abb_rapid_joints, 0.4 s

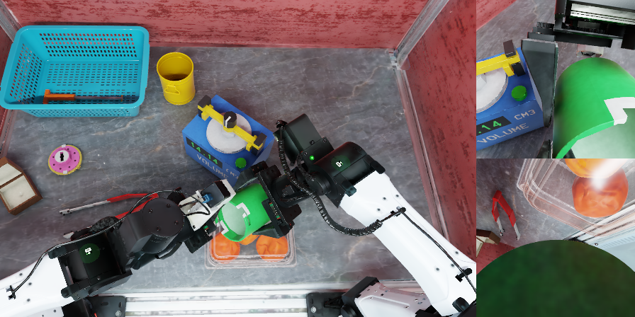R joints 33 81 71 -63 -40 96, 183 -56 200, -17 65 -74, -85 -48 -23, 83. L joints -62 62 48 -15 -8 2, 189 -2 231, 53 -69 -49, -83 -55 -12, 5. Camera 13 2 851, 39 -6 -92, -2 -100 6
T_ROB_R: MoveAbsJ [33.4,81.0,71.2,-63.2,-40.2,95.7], vmax, fine, tool0;
T_ROB_R: g_MoveTo 82.8;
T_ROB_L: MoveAbsJ [-62.3,62.3,48.0,-14.6,-8.5,2.5], vmax, fine, tool0;
T_ROB_L: g_MoveTo 4.9;

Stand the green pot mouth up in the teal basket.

T_ROB_R: MoveAbsJ [33.2,80.7,70.7,-62.4,-40.4,95.4], vmax, fine, tool0;
T_ROB_R: g_MoveTo 90.0;
T_ROB_L: MoveAbsJ [-62.3,62.3,48.3,-15.2,-8.7,1.9], vmax, fine, tool0;
T_ROB_L: g_MoveTo 0.0;
